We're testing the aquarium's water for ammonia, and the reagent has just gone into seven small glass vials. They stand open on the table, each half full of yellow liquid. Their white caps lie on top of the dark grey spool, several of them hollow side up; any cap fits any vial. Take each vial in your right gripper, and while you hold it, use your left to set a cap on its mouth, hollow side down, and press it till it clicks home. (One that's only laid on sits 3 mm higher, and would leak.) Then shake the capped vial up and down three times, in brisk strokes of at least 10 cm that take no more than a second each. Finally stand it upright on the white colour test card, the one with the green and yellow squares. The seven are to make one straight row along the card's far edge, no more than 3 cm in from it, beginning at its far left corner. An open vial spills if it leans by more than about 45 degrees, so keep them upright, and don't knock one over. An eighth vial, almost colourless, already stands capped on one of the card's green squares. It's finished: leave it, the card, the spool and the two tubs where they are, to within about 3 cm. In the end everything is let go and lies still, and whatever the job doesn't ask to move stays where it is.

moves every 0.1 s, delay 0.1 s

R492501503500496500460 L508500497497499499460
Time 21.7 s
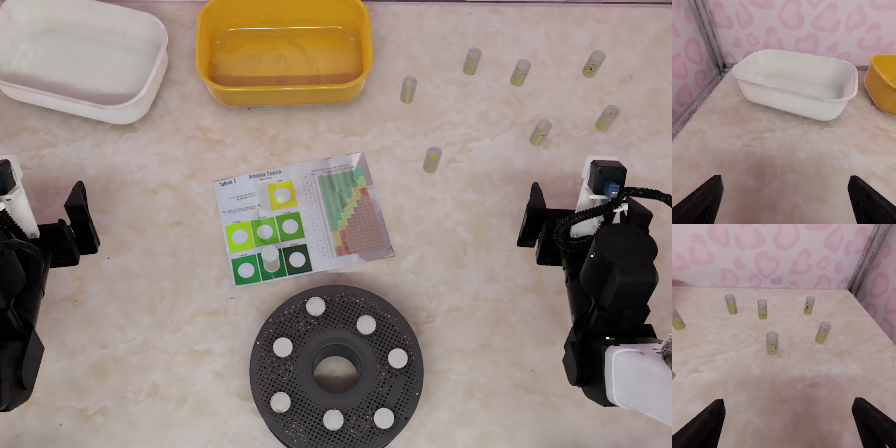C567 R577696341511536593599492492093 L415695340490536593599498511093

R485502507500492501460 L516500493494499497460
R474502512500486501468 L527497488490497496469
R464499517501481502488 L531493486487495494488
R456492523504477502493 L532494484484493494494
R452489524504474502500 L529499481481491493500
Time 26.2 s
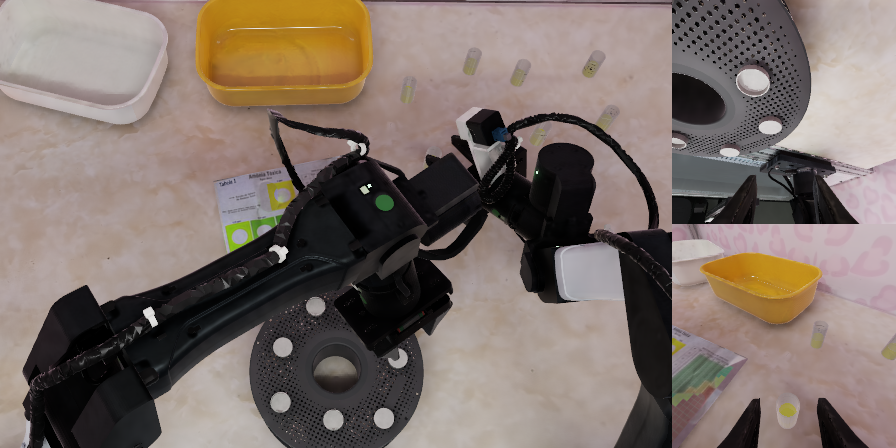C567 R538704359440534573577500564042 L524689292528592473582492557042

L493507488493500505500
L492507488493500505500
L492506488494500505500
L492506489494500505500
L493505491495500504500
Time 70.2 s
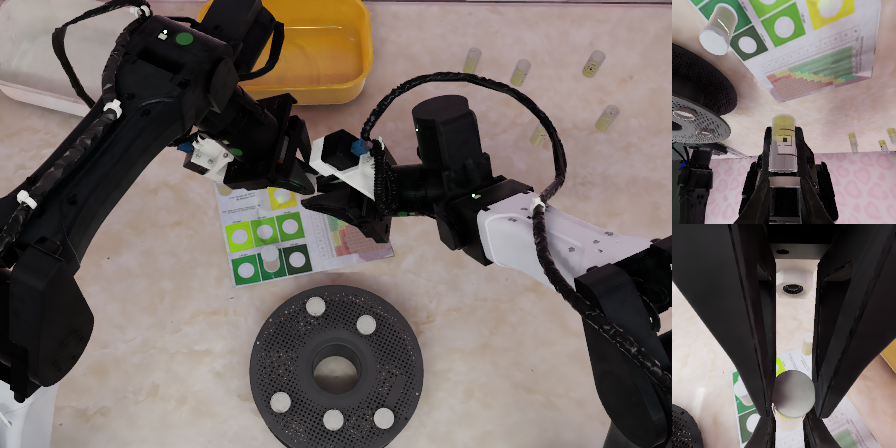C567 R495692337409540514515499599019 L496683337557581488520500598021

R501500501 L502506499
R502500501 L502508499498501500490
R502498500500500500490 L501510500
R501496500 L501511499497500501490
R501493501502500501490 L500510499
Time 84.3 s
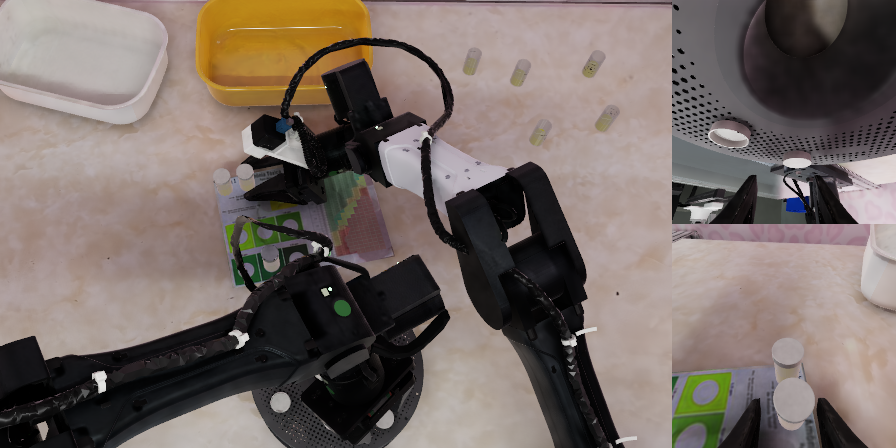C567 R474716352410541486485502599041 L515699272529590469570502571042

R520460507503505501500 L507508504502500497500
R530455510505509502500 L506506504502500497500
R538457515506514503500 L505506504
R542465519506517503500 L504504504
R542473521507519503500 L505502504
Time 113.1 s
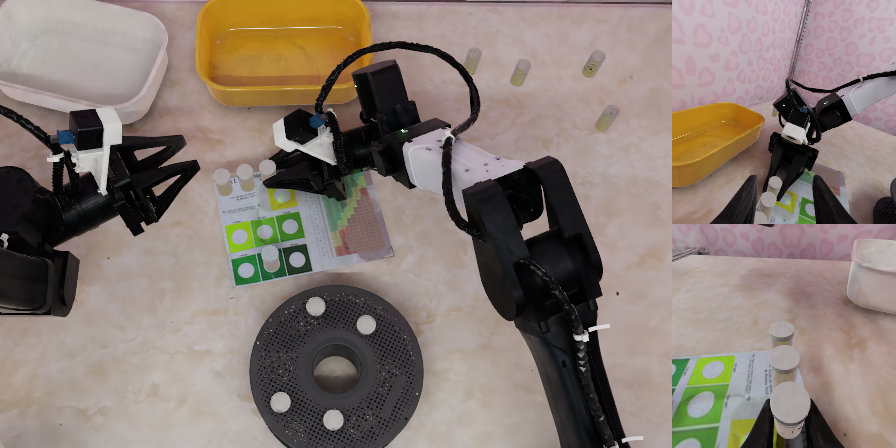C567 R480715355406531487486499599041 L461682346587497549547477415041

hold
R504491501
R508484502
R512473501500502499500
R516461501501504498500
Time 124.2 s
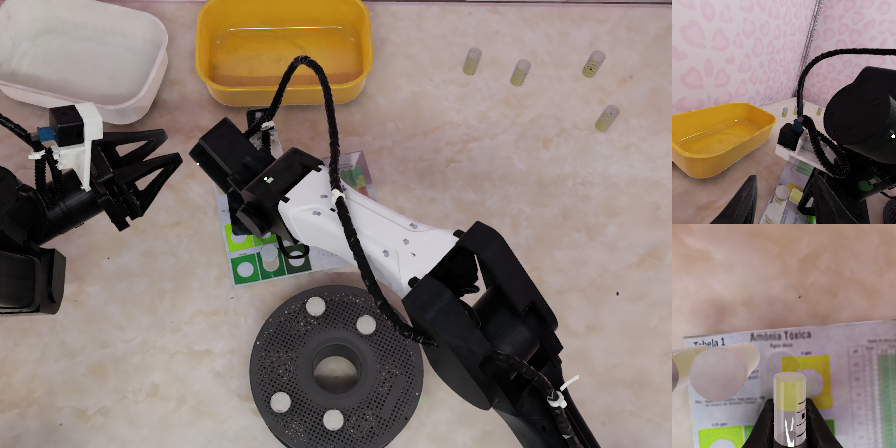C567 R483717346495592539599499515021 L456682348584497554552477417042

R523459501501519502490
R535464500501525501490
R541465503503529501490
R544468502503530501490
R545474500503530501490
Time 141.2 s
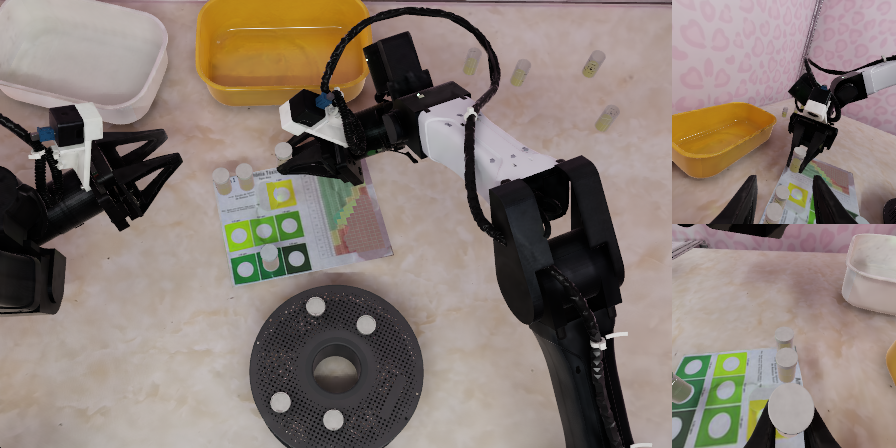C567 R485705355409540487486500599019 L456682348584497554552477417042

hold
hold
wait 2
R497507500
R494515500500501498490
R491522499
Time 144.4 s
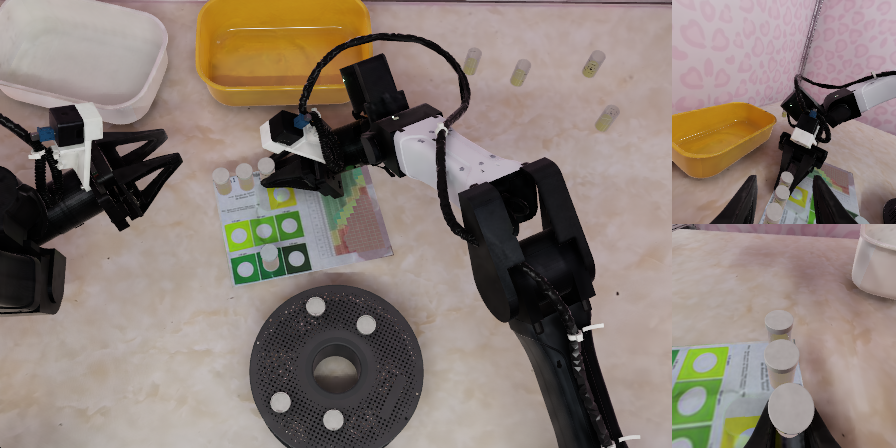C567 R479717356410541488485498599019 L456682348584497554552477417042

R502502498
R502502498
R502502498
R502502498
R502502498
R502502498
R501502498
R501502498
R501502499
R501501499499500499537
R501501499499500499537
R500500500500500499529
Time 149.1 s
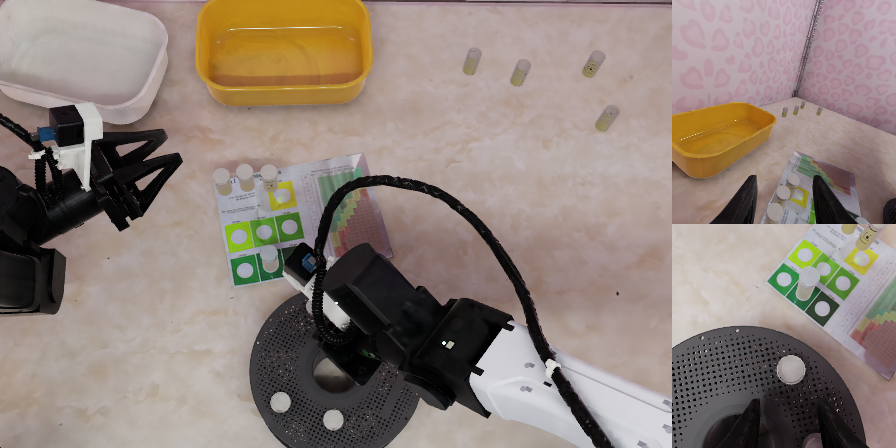C567 R502699301459585533562499579042 L456682348584497554552477417042

R483478512507501510500
R483478512507501510500
R483478512507501510500
R484479511506501510500
R486481509506500509500
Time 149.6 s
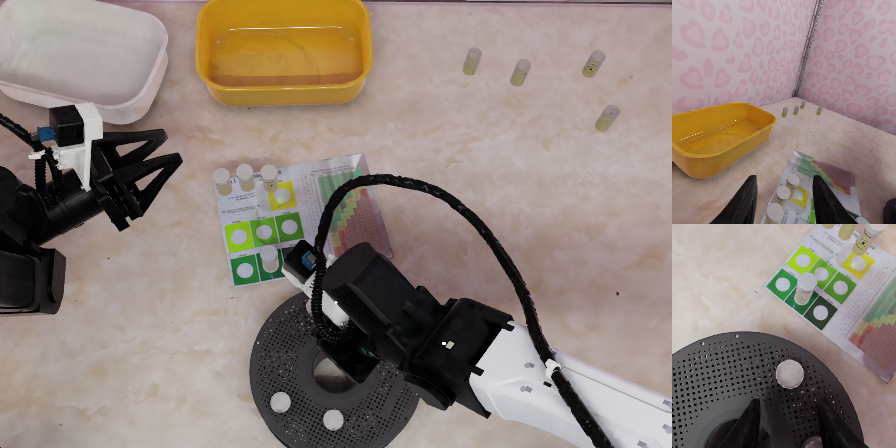C567 R501698303456582536563500578042 L456682348584497554552477417042

R489483508505500507500
R492487505504500505500
R496493503502500502500
R498496502
R499498501
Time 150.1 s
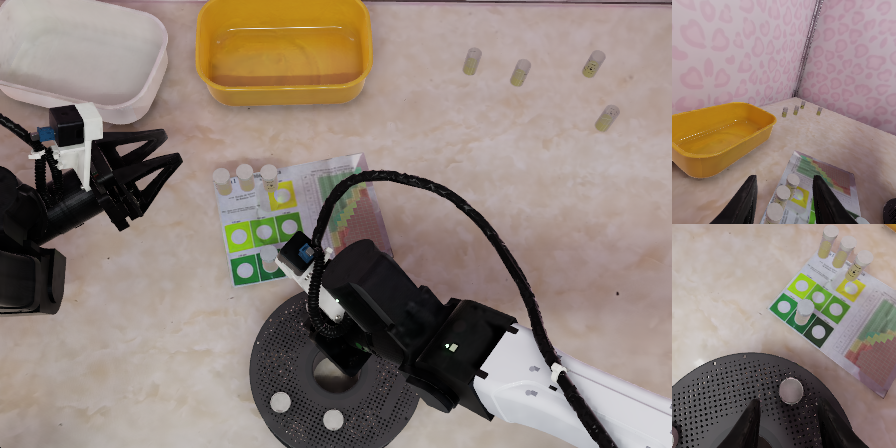C567 R499695304452579539563500578042 L456682348584497554552477417042

R499498501
hold
hold
R501502499
R501502499
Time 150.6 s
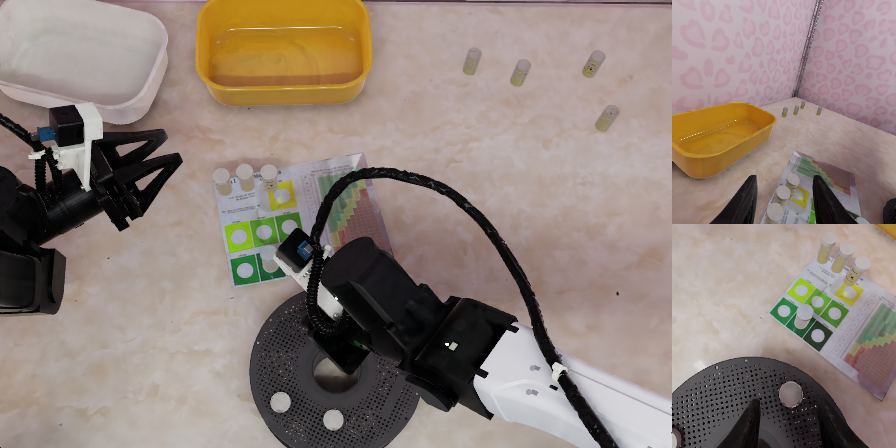C567 R498694305451578539563500578042 L456682348584497554552477417042

R501502499
R501502499
R501502499
R501502499
R501502499
R501502499
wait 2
R499507504
R498512508
R498516507
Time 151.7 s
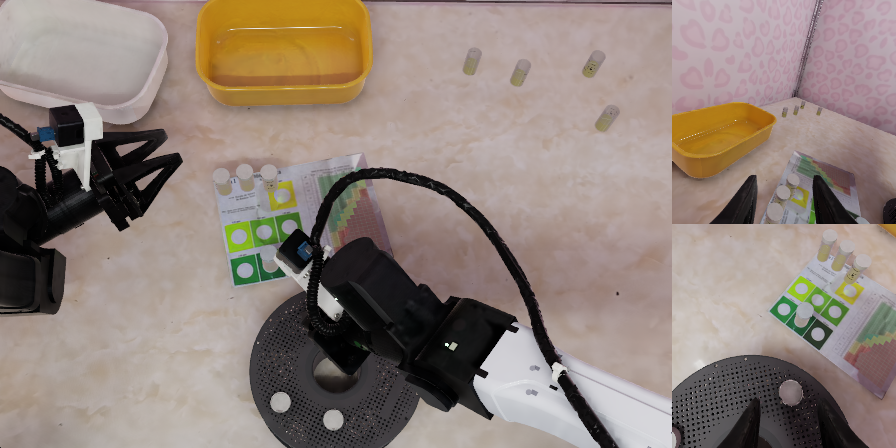C567 R498695305452579539563500578042 L456682348584497554552477417042

R498518507
R499515505
R501516504
R503517502
R504517501
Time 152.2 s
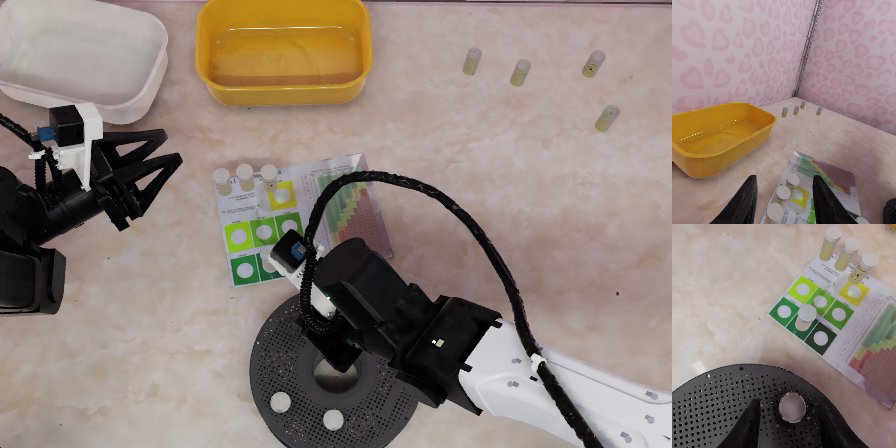C567 R496698306452578539563500578042 L456682348584497554552477417042

R504515501
R504513501
R504512501499500499494
R505512501499500499494
R505512500499500499493
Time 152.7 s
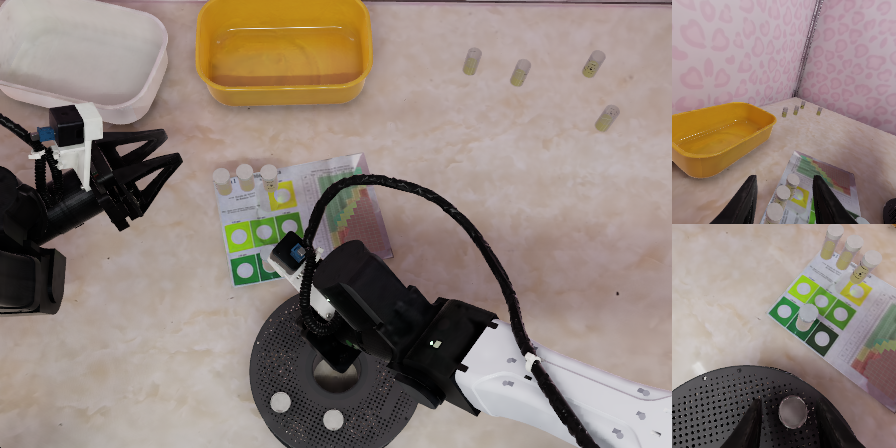C567 R496699306451578539563500578037 L456682348584497554552477417042

R504510500
R502506500500499500495
hold
R500500500500499501468
R500500499500500500469
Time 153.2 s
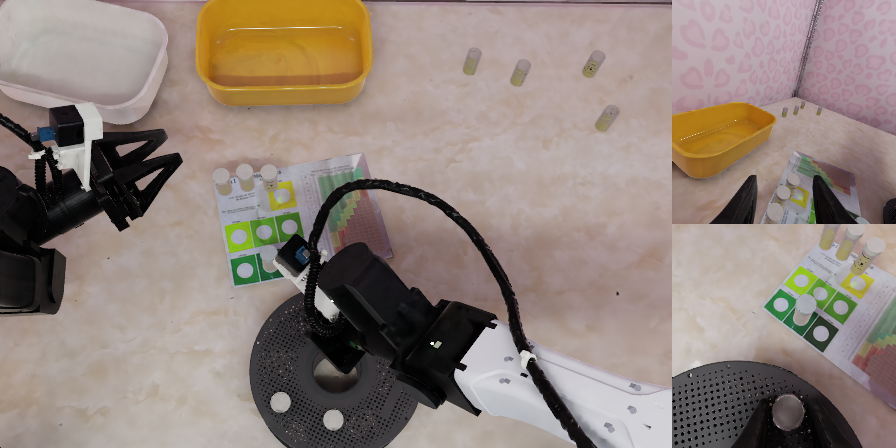C567 R497702306452578539563500578021 L456682348584497554552477417042

R500501499500500500479
R500501499500500500479
R500493500500500500479
R501484499
R497475506495503503490
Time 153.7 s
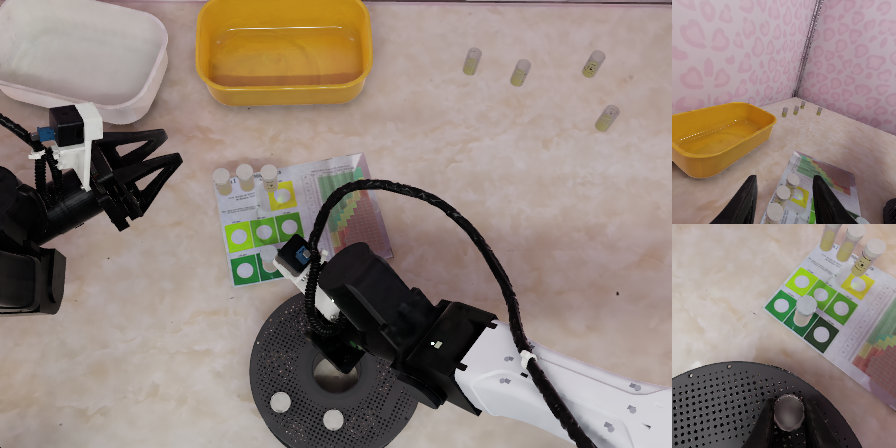C567 R497702306452578539563500578021 L456682348584497554552477417042

R493466512491506506490
R486462523488509510490
R483467527484511512490
R483480526481511511490
R483486525479511511490
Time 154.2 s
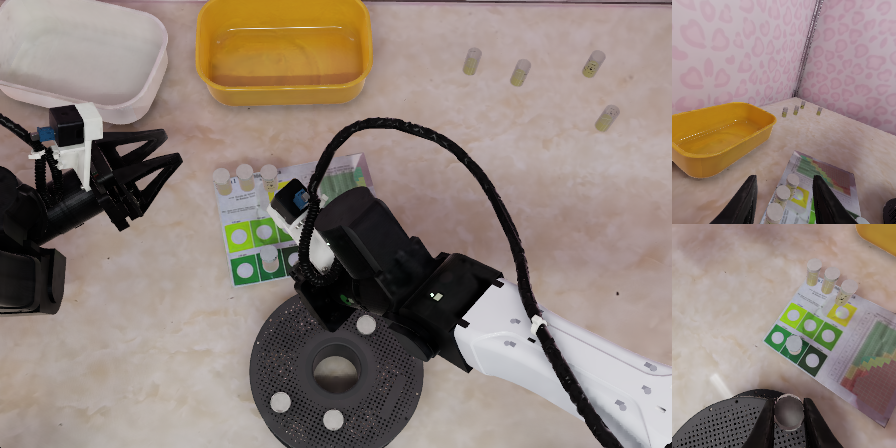C567 R492690317446576536569515571021 L456682348584497554552477417042

R482486525478511511490
R480482526479511513490
R479481527479511513490
R479482526479511513490
R479483526479511513490
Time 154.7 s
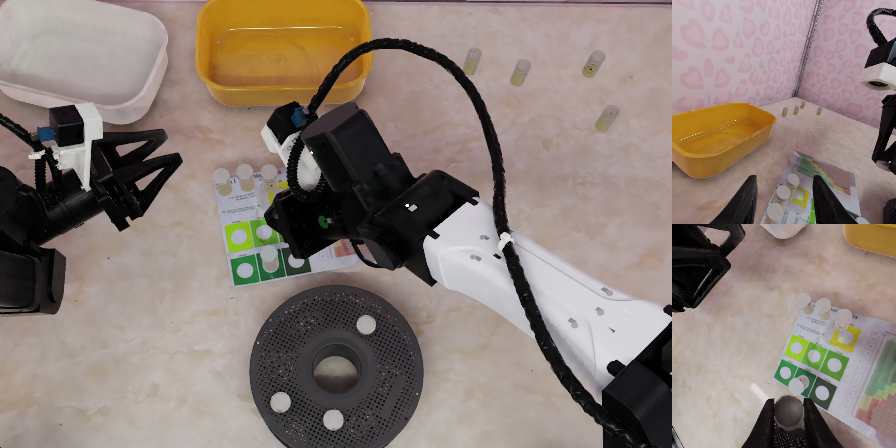C567 R484684333439574527574542553021 L456682348584497554552477417042

R479483526479511513490
R481483525479511513490 L506500497500501500500
R482483523480510512490 L511500495500503500500
R487487514483508509490 L511500495
R489489510485506507490 L514500494500504500500
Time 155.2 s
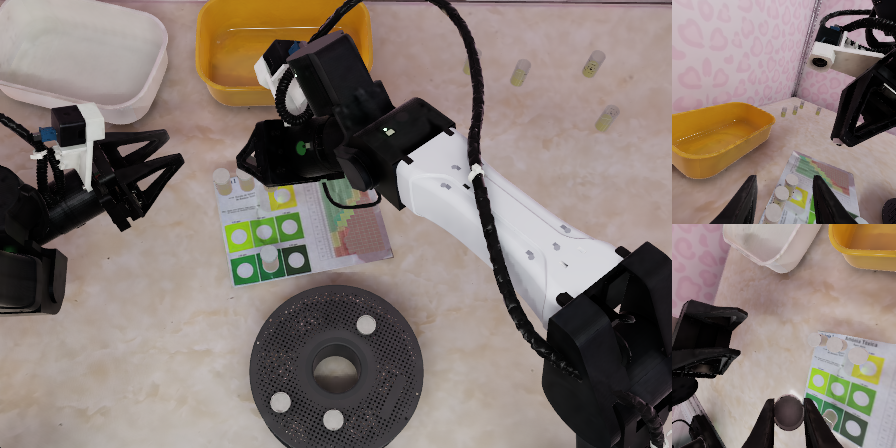C567 R477680345431569522572561533021 L458682347585497552550477416042

R490490507486505506490 L513500494500503500500
R491490507488505506490 L512500494500503500500
R493491506490505505490 L511500495
R495492504491504504490 L509500495500502500500
R495492504493503504490 L508500496
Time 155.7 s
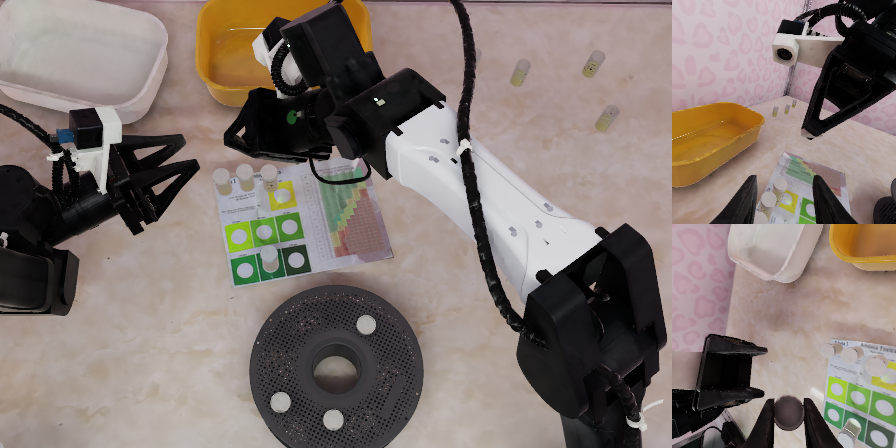C567 R474678349428567519570568523021 L462682346588497548546477414042

R495492504493502503490 L507500496500502500500
R496493504493502503490 L507500496
R495492505494502503490 L508500496
R496493504494503503490 L508500496500502500500
R497494502495502502490 L506500497
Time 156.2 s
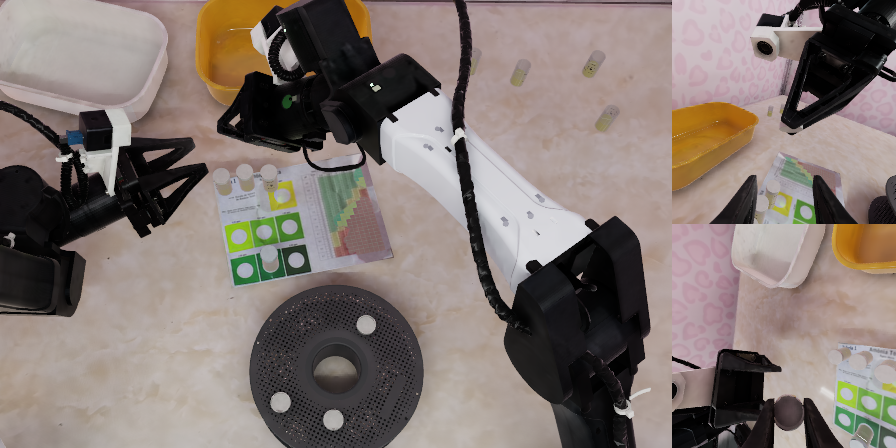C567 R473676351427566518568571518021 L464682344589497546544477413042

R498495500496501502490 L503500498
R499495498496500501490 L502500499
R499495498497500501490 L502500499
R499495499497500501490 L502500499
R499496499 L502500499
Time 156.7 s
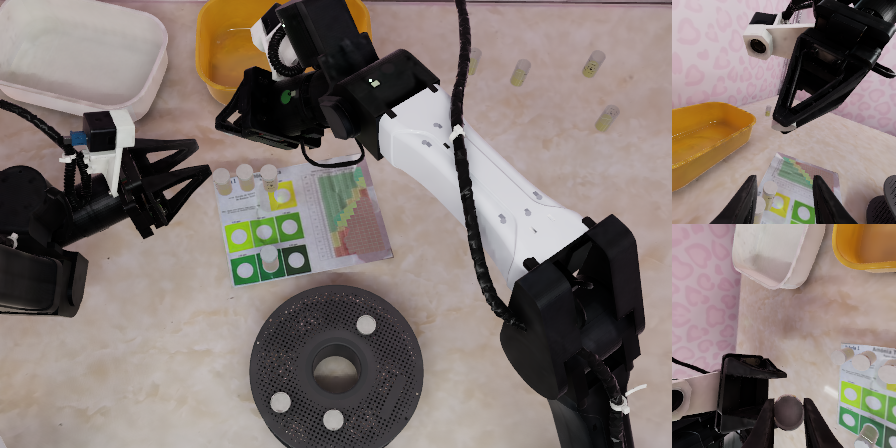C567 R472676351427566517568571517021 L465682344589497546544477413042

R500496499
R500498499
hold
hold
hold
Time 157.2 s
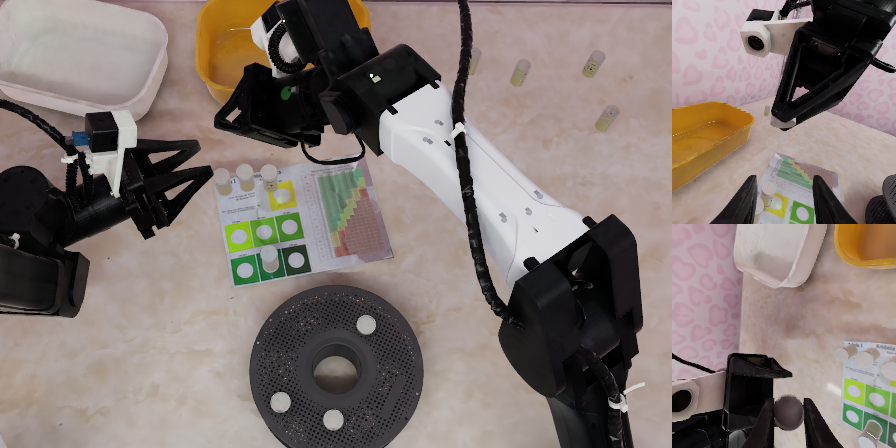C567 R472675351426565516567572515021 L465682344589497545544477413042

hold
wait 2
L504496504500500500493
L509493507500500500493
L513489510
L513485514
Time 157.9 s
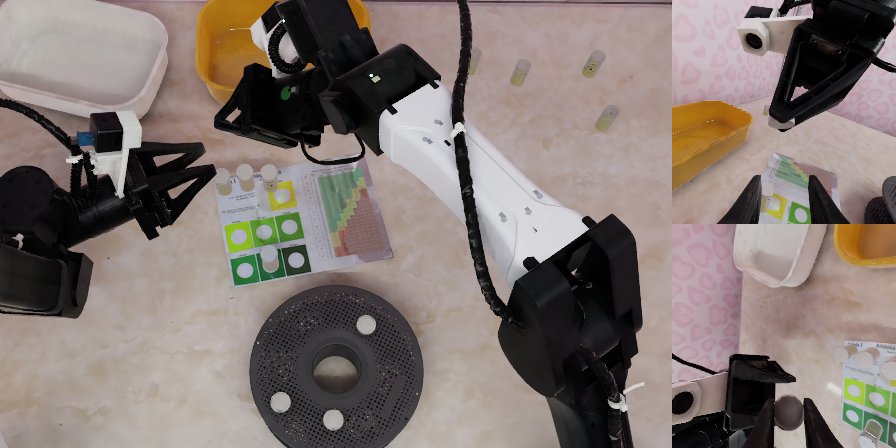C567 R472675351426566516567572515021 L468682345589498545543475413035

L510483514
L507483513
L505484510
L504484509
L504484508503499500500
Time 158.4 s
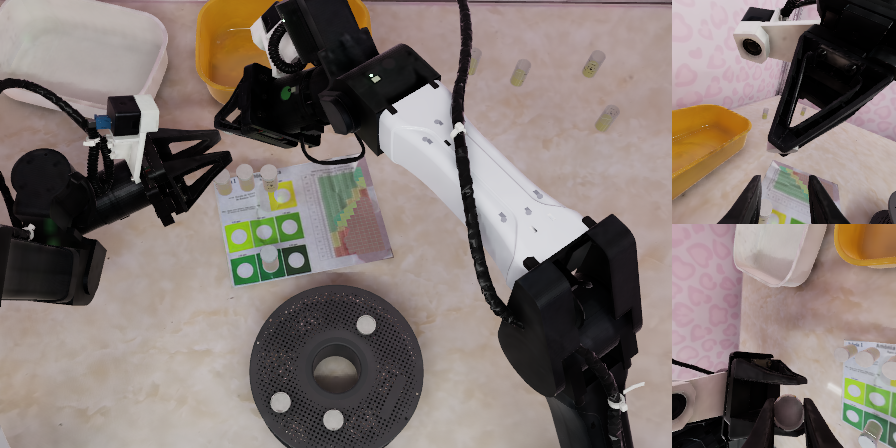C567 R472675351426566516567572515021 L471680348589498546544474414035

L505483508504499500500
L503484507504500500500
L502485506504500500500
L500486505504500500500
L500487504503500500500
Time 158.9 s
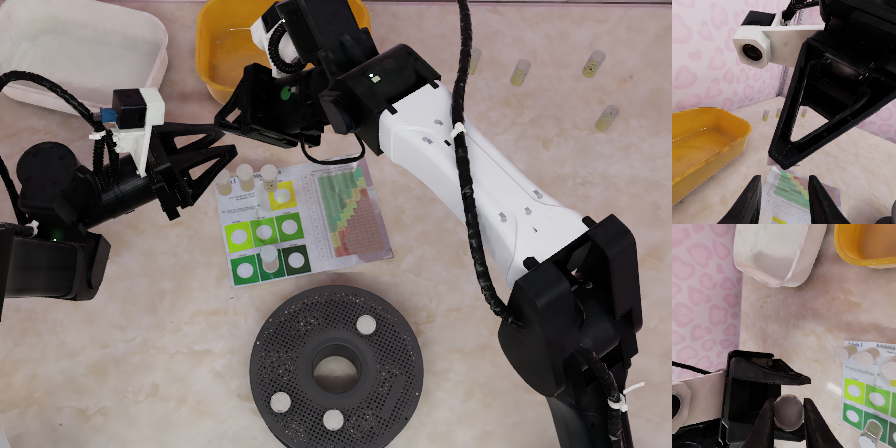C567 R472675351426566516567572515021 L472679349589498546544474414035

L500487504503500500500
L500487504503500500500
L500488503504500500500
L499493501
L499498501
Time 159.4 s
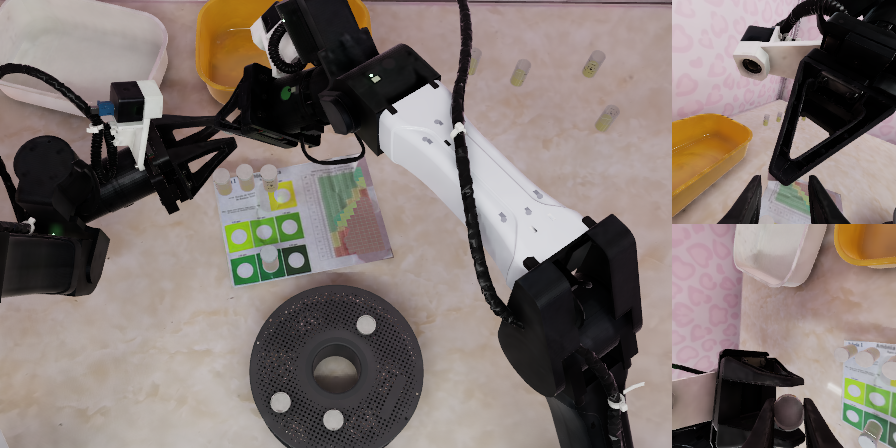C567 R472675351426566516567572515021 L472676350589497546544477413035

hold
hold
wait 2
L500500500500500500465
L500501500500500500465
L501500499500500500480
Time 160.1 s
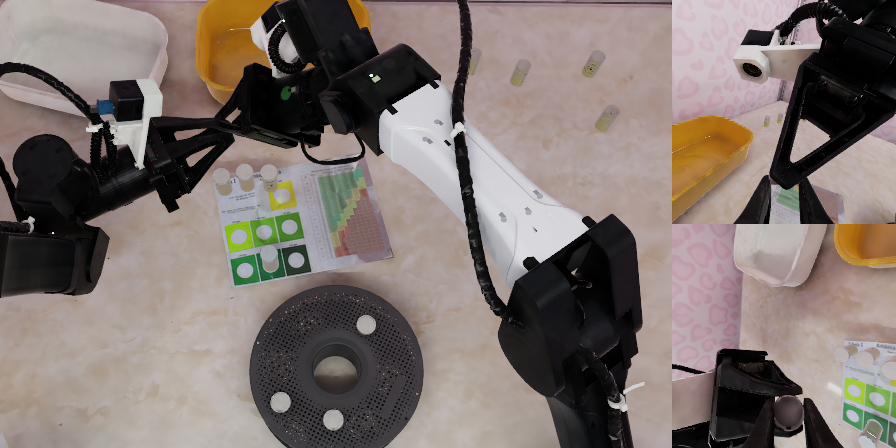C567 R472675351426566516567572515021 L472676350589497546544477413021

L501500499500500500480
L500500499500500500480
L500500500
R500500500501500500517
R500500501501501500517
R501499501500501500515
R503500501
R508495502
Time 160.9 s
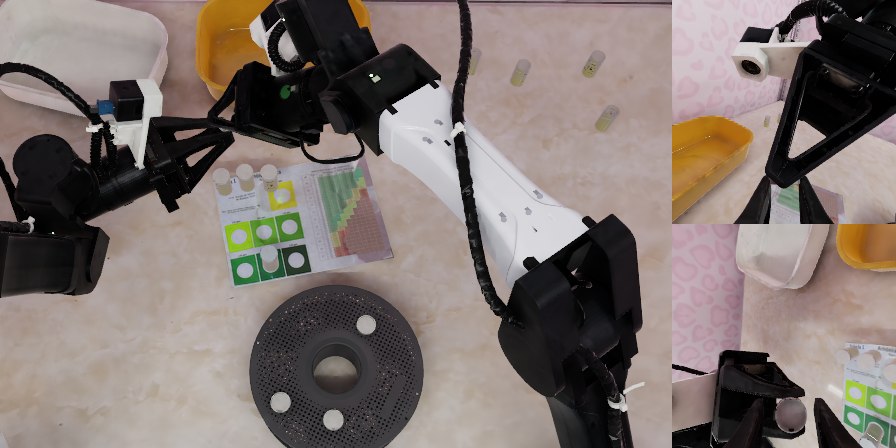C567 R472674351426565517567573516037 L472676350589497546544477413021

R513490504
R523482507500501499500 L496504497499500500490
R530478508501500498500 L491509495498499500490
R537486504503500496500 L492510493491497499490
R541491500505500495500 L494509493485495498490
